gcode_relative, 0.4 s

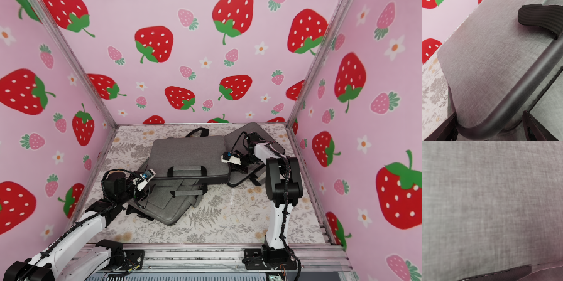R 389 -172 51, 3 66 -75, 100 -3 1, 15. L 297 218 117, 75 -34 -57, -62 -66 -42, 71. Camera -92 -88 879, 63 1 -78, 0 -100 -2

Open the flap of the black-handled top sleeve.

T1 G91 G1 X0.1 Y-7.7 Z1.8 A0.0 B0.0 C0.0 S15.4
T2 G91 G1 X8.4 Y-4.4 Z1.1 A-0.3 B-0.6 C16.0 S70.4
